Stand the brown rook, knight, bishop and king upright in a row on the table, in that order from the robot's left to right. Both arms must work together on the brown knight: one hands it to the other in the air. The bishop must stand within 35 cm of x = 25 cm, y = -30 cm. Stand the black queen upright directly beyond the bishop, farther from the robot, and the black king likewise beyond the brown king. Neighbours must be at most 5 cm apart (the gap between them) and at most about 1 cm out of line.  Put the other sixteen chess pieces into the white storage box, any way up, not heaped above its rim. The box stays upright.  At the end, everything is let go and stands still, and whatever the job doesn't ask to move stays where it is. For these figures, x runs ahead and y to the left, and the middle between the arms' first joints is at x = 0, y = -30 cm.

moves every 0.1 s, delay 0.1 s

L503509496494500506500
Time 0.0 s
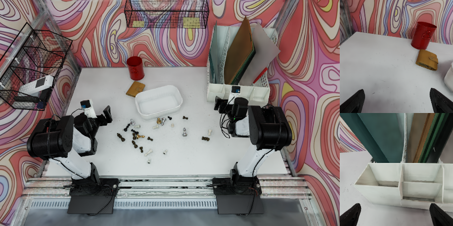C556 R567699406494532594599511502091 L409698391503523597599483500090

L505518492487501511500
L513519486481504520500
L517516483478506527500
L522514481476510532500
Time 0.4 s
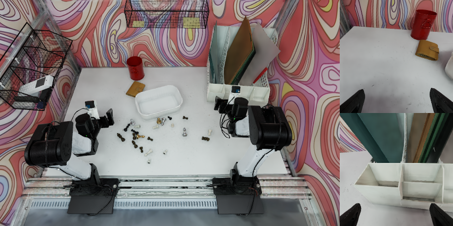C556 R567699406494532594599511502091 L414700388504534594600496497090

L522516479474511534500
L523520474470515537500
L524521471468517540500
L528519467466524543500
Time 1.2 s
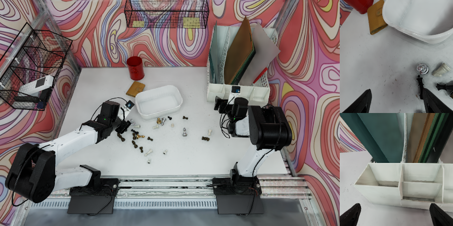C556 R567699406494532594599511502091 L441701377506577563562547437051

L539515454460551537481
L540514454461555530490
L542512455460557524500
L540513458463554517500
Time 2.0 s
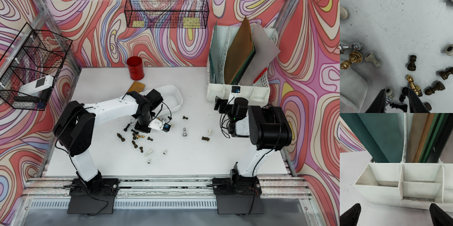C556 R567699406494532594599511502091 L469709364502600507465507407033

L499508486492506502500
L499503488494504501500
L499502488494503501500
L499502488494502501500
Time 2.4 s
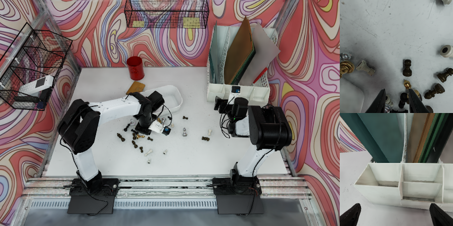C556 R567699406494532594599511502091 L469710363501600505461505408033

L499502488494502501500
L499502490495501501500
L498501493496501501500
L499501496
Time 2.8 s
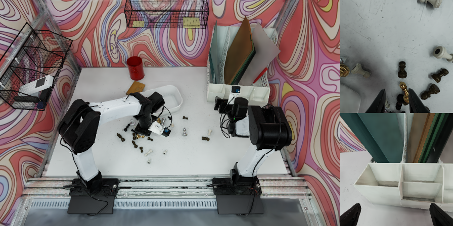C556 R567699406494532594599511502091 L469711361500600501460501408033

hold
hold
L501499502
L501499502
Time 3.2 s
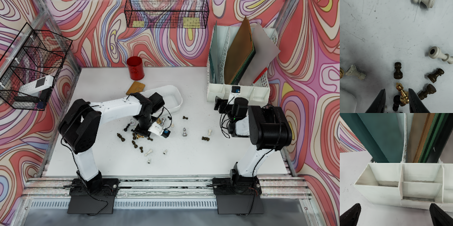C556 R567699406494532594599511502091 L469711360500600500459500409033

L501499502
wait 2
L503509501502499499500
L506518500502498498500
L505526499502498499500
L501532497
L499526498
L499518499501498500500
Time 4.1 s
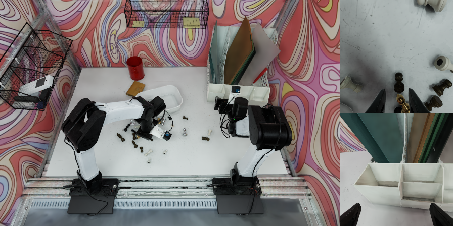C556 R567699406494532594599511502091 L470718359500600500459500409033

L499511500
L499510499
L497510498
L497508497
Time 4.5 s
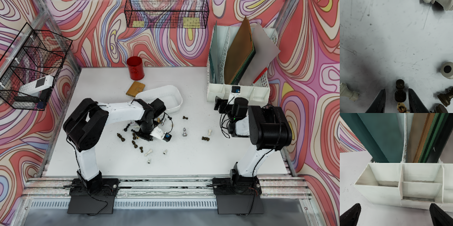C556 R567699406494532594599511502091 L470720359501600501459501409033

L497507498
L497506498
L497506498
L496506497
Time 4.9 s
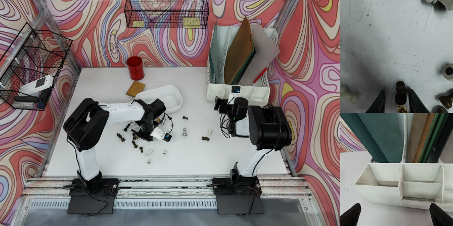C556 R567699406494532594599511502091 L470721359501600501459501409033

L497505497
L498503499
hold
hold
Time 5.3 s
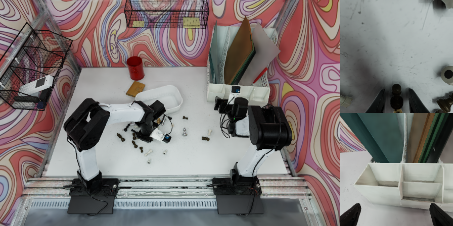C556 R567699406494532594599511502091 L470722359501600500461501408033

hold
hold
L499500500499500501476
L499500500499500501476
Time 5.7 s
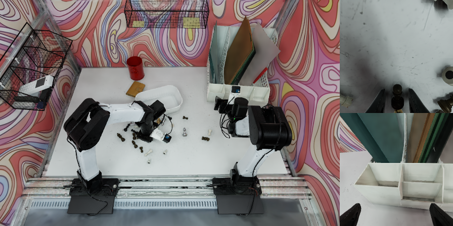C556 R567699406494532594599511502091 L469722358501600500461501408021

L498499499499500501487
L497499499499500501494
L496488497498500502494
L495476495497500502494
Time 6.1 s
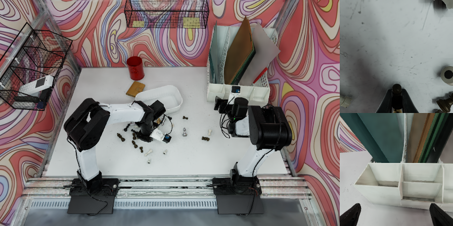C556 R567699406494532594599511502091 L469722358500600500461500408015

L499456510496496497490
L505438527497492492490
L510430547498488485504
L509432555497485482500
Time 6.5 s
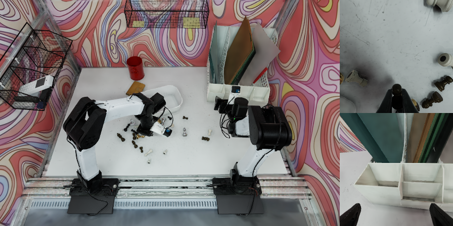C556 R567699406494532594599511502091 L471708367505600500467502406015

L508446554493485481500
L510459552490486482490
L512476553491487481490
L515484556493487480504
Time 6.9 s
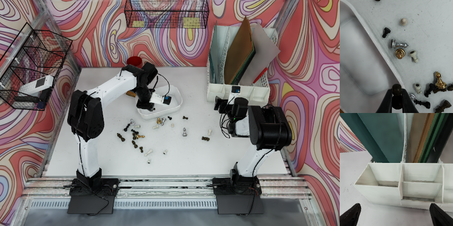C556 R567699406494532594599511502091 L474693391523597503485506401015

L513512546496489482500
L512534539498492485500
L509555521498495490490
L509564515499498492490
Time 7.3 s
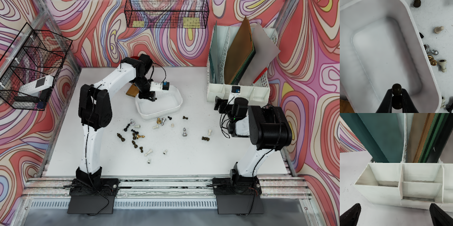C556 R567699406494532594599511502091 L475703404533594502497503400015

L507554505499499494504
L506538503499500495500
L507515505501500494500
L507501507502500494490
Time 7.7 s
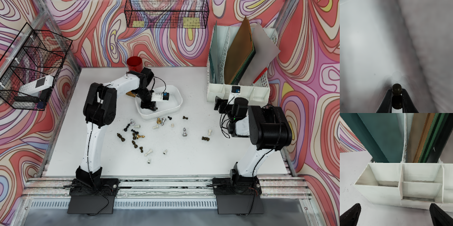C556 R567699406494532594599511502091 L475720402533595498498498400015

L506496505502500494490
L505497503501500495504
L504497501500500496500
L504496501500500496500
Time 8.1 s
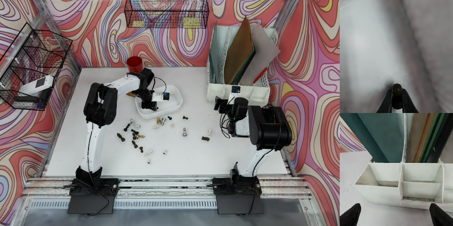C556 R567699406494532594599511502091 L476720403534594499497500400015

L504496501500500496490
L503497501
L501497500500500498504
L500498500
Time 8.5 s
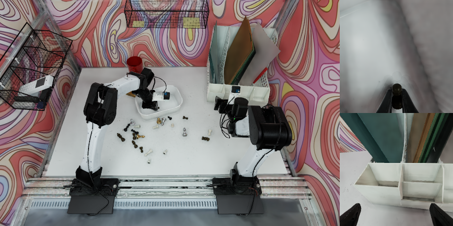C556 R567699406494532594599511502091 L477719403537593499497500400015

L499498500
L498498501500500500490
L499498501
L499498501500500501504
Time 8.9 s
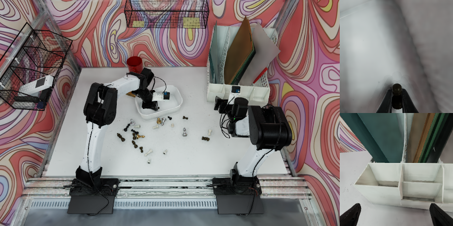C556 R567699406494532594599511502091 L477719403538593498497499400015

hold
hold
L500498501501500500490
L500498501
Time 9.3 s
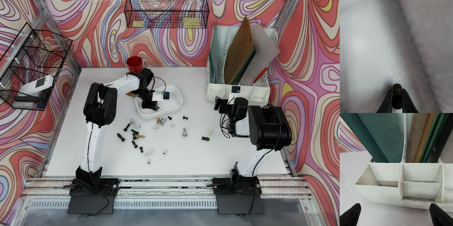C556 R567699406494532594599511502091 L477719403538593498497499400015

L501498501501500500504
hold
hold
L500498501501500500490
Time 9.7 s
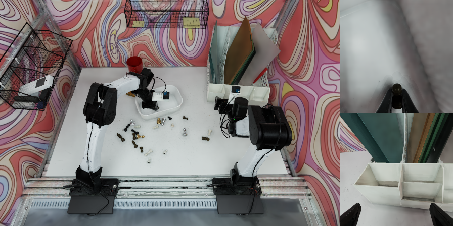C556 R567699406494532594599511502091 L477719403538593498497499400015

hold
L499499500500500501504
L500499500
L499499499500500501515
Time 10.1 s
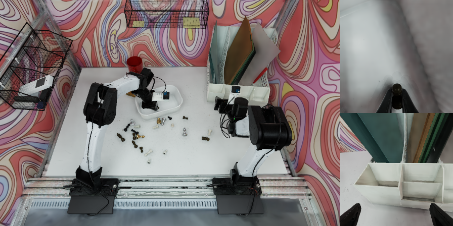C556 R567699406494532594599511502091 L477719403538593498497499400015

L498499499499500501515
L496486495498500502510
L495473492496500502500
L495446491496498503500
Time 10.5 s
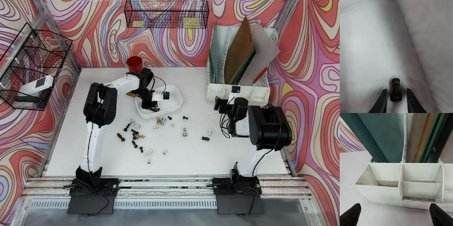C556 R567699406494532594599511502091 L476718402537593496497497400028

L495423491497497503500
L494420481497491507500
L492428469496485510500
L490461440490477518500
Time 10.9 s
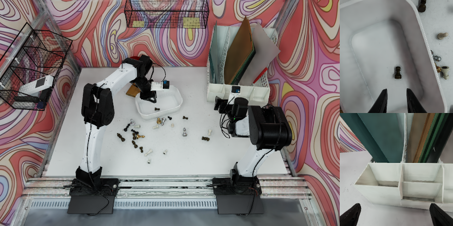C556 R567699406494532594599511502091 L476694402535594500505499400028

L492488422486470523500
L491513410485466527500
L489525411486464528500
L487531417490463528507
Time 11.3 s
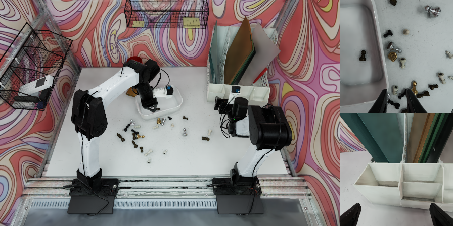C556 R567699406494532594599511502091 L476692374513599492530488405028

L488532421494463528507
L490536428498467526500
L493540435500471523500
L493539458502480516500
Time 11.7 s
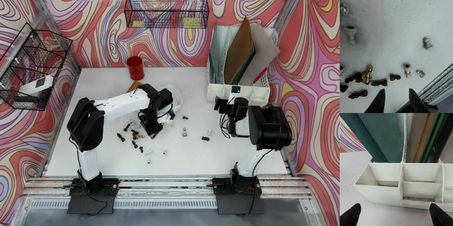C556 R567699406494532594599511502091 L474703346489598483557493418034

L493536479502488511500
L495523496503494505500
L496515503503496503500
L495511503502498504500
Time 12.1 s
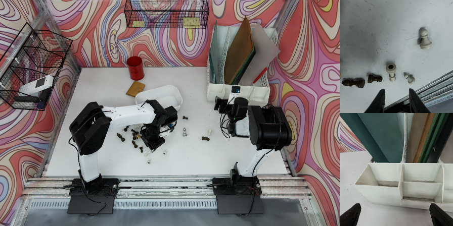C556 R567699406494532594599511502091 L473710340485597483564497423034

L494509501501499504500
L493509500500500505500
L493508500500500505500
L493508499500500505500
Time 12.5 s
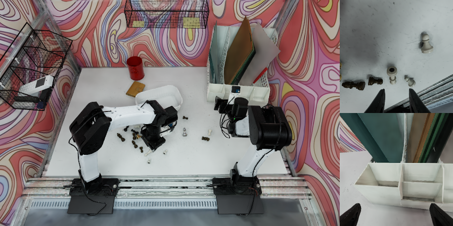C556 R567699406494532594599511502091 L473710341485598485565498424034

L494506499499500504500
L496504499
hold
hold
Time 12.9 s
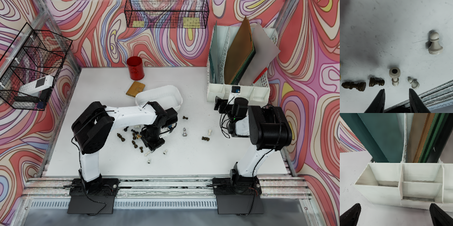C556 R567699406494532594599511502091 L472712341481597484565500424034

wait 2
L500508502
L501517504501500499500
L501524503
L500525503501500499500
L502518504
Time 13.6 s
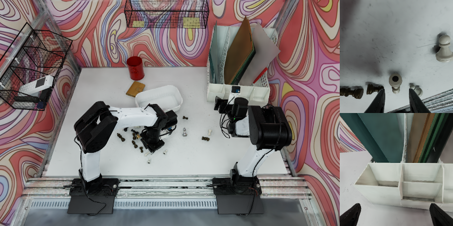C556 R567699406494532594599511502091 L471718340480596483565500424034

L503512505501500498500
L503508504
L502508503
L501506502
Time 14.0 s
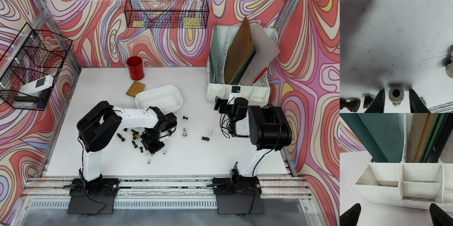C556 R567699406494532594599511502091 L471721341480597484565500424034

L501504502
L501503502
L501503502
L501503502
L501503502
L501503502
L501503502
L501502502500501500476
L501501501500501500476
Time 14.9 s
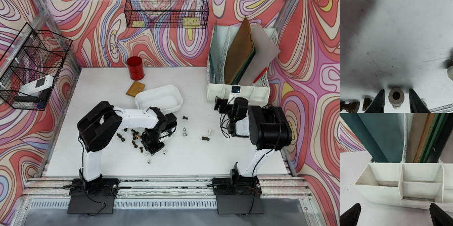C556 R567699406494532594599511502091 L471721341480597483565500424024

L500500501499501500486
L499499500499500501494
L497488500499500502494
L495477499499499503494
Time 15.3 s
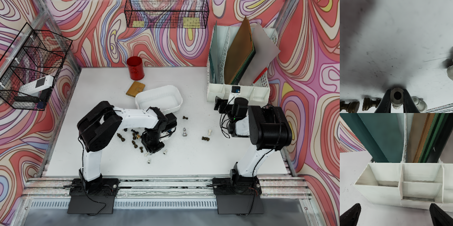C556 R567699406494532594599511502091 L471721341480597483565500424017

L493459514505490504504
L493444530512481505500
L492437551520468504500
L491434564526460503500
